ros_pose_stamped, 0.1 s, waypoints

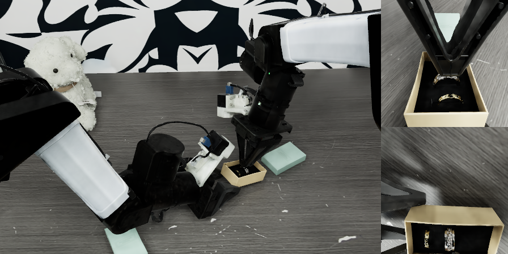R 340 -103 66, -16 27 -95, 56 -77 -31, 15. L 315 -62 26, 49 -76 -43, -84 -55 0, 46. Camera -138 -25 570, 75 5 -66, 3 -100 -4
right_pose: {position: {x: 0.3399, y: -0.1034, z: 0.0664}, orientation: {x: -0.940, y: -0.302, z: 0.033, w: 0.157}}
right_gripper: {position: 0.0153}
left_pose: {position: {x: 0.3152, y: -0.0619, z: 0.0264}, orientation: {x: 0.744, y: -0.402, z: 0.469, w: 0.256}}
left_gripper: {position: 0.0460}

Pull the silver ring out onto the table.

right_pose: {position: {x: 0.3417, y: -0.1040, z: 0.0529}, orientation: {x: -0.944, y: -0.291, z: 0.043, w: 0.150}}
right_gripper: {position: 0.0148}
left_pose: {position: {x: 0.3153, y: -0.0619, z: 0.0262}, orientation: {x: 0.741, y: -0.404, z: 0.470, w: 0.258}}
left_gripper: {position: 0.0442}
